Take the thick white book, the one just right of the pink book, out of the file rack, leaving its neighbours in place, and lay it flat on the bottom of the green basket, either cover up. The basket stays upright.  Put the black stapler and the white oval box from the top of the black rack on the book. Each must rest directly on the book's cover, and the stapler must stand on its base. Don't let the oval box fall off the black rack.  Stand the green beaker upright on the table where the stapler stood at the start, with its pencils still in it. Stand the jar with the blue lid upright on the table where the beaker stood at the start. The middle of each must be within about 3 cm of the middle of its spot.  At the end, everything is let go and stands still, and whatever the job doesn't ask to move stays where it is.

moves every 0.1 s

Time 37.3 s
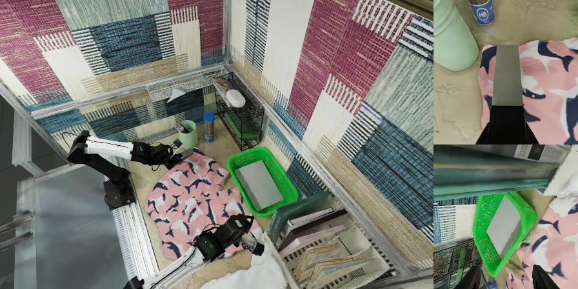C553 R533733328563559551465579450052 L451754421551570549566505425026

L547452501506502484490
L548452500506503485490
L555452497506504485490
L547455498506503486490
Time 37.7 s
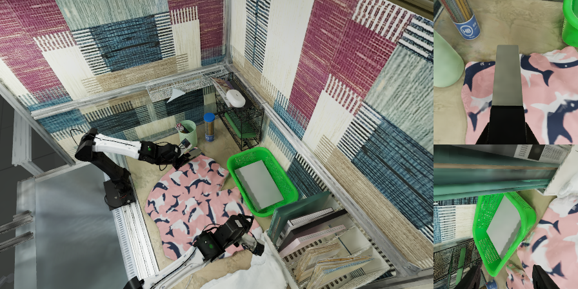C553 R533733328563559551465579450052 L461751420554569548563505422026

L547454497505504485490
L549453496505504486490
L556452494504506485490
L548454495504505485490
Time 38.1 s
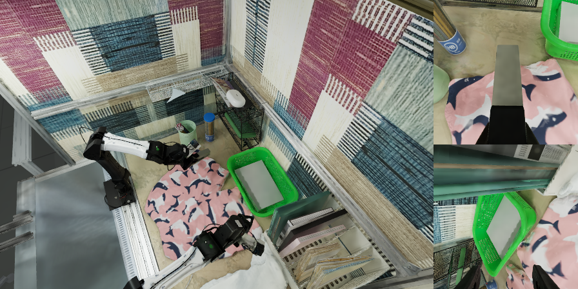C553 R533733328563559551465579450052 L473748417558567546558505419026

L547454494504505485490
L549453494504505486490
L557451492503507486490
L547454494503506486490
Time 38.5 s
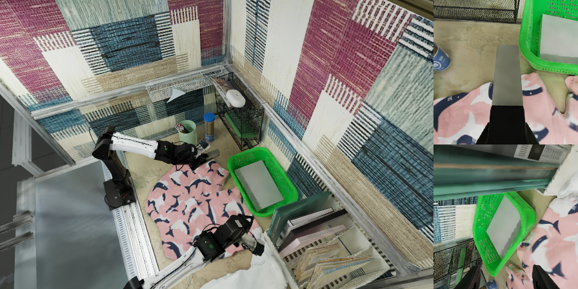C553 R533733328563559551465579450052 L485745414562566542553504415026

L545456494503506486490
L547456494503506487490
L556455493503507486490
L546456494503506487490
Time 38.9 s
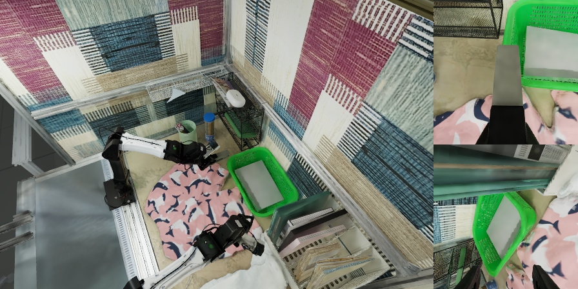C553 R533733328563559551465579450052 L497743412566565539548504412026

L545460496502506487490
L548461498502506487490
L556461500502506487490
L545462500502505488490
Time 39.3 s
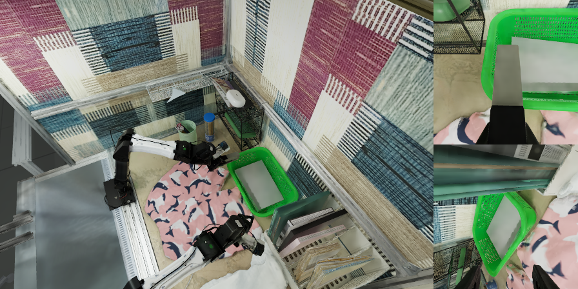C553 R533733328563559551465579450052 L510743410569564534542503409026

L543465503502505488490
L544467507502504489490
L552467510502504488490
L543467510502503488490
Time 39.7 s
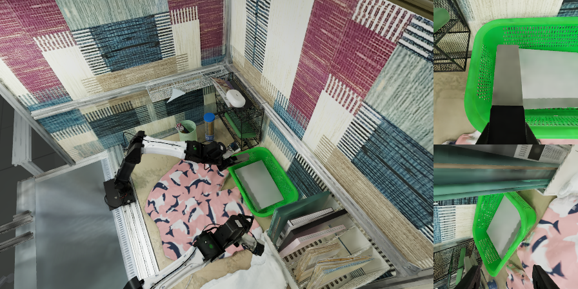C553 R533733328563559551465579450052 L522744411571563531538502408026

L540470510502504489490
L542471511502504489490
L551469512502505488490
L541468511502504488490
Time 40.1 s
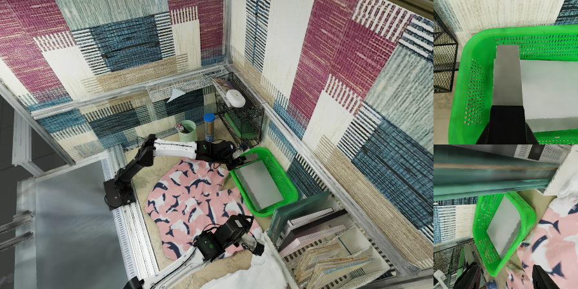C553 R533733328563559551465579450052 L533748413572563528534502406026

L534478510502503490490
L531486510501503492490
L537490510501503492490
L531499510500503493490
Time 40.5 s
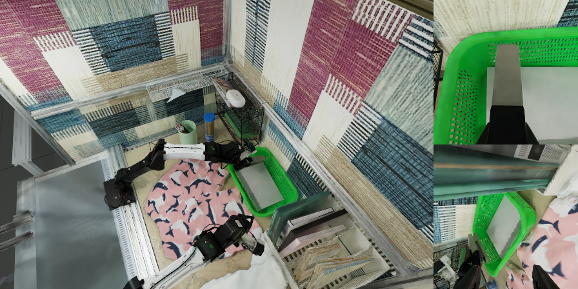C553 R533733328563559551465579450052 L541753414572564526532502405026

L521506510500502495490
L511496507500501495490
L512488506501500493490
L514483505501500492490
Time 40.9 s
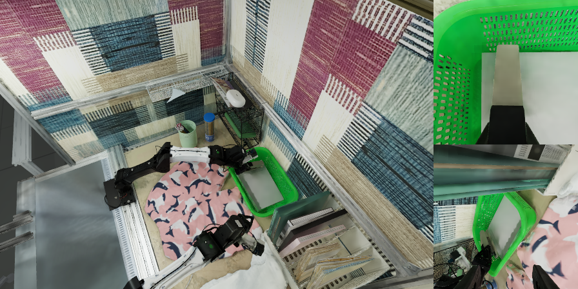C553 R533733328563559551465579450052 L542767416567570524531502405026

L515474504501500490490
L514477504501500490490
L512479504501500491490
L511484504500500492490
L511484504500500492490
L511488504500500492490
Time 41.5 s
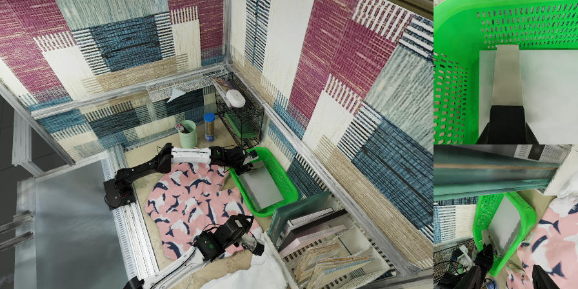C553 R533733328563559551465579450052 L543769416567571523531502405026

L511491504500500493490
L510493504500500494490
L508495504500500495490
L508498504500500496490
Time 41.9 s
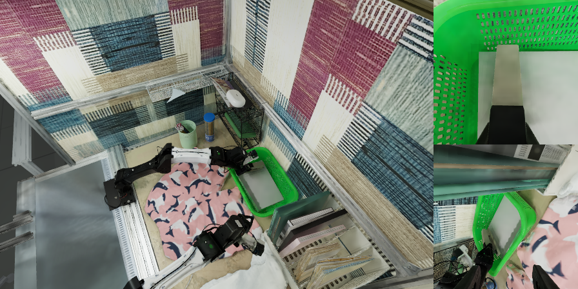C553 R533733328563559551465579450052 L544769416568570523531502405026

L508501504500500496490
L507501504500500497490
L506501504500500497490
L506501504
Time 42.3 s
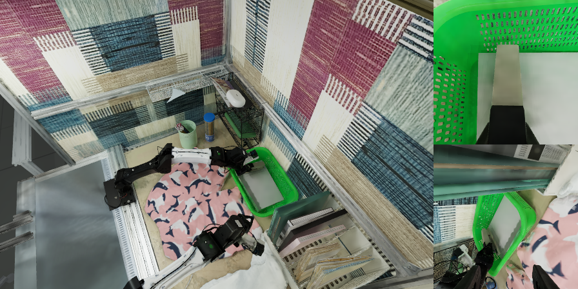C553 R533733328563559551465579450052 L544769416568569523531502405026

L506500504
L506501504
L505500504
L504500504
L502500503
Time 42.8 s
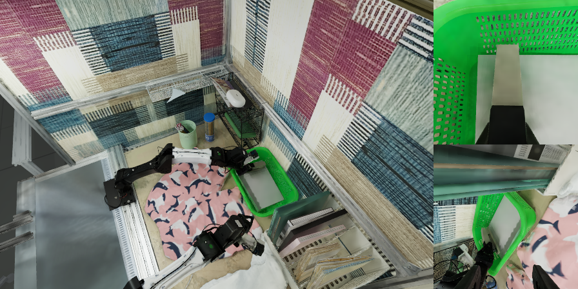C553 R533733328563559551465579450052 L545769416569568523531501405026

L501499502
L500499502
L500499502
hold
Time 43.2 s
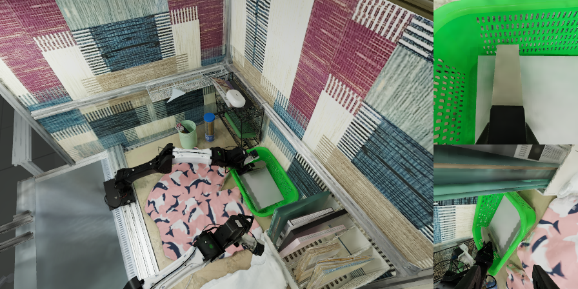C553 R533733328563559551465579450052 L546770417570568523531500405026

hold
hold
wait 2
L499499500500500500525
L499499500500500500525
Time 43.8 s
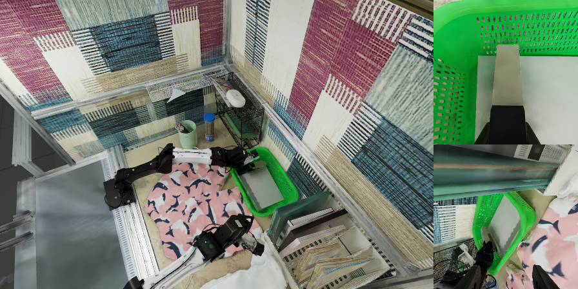C553 R533733328563559551465579450052 L546770417570568523531500405028

L499499500500500500522
hold
L500499497
L500499496
L498475496501500496500
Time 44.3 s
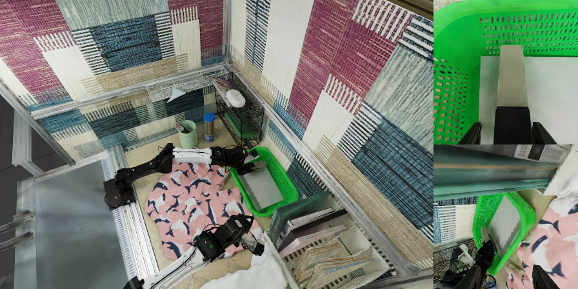C553 R533733328563559551465579451052 L546770418570568523531500405050

L495451495503500492500
L492428496505500489500
L496427498505500487500
L498413498507500484500
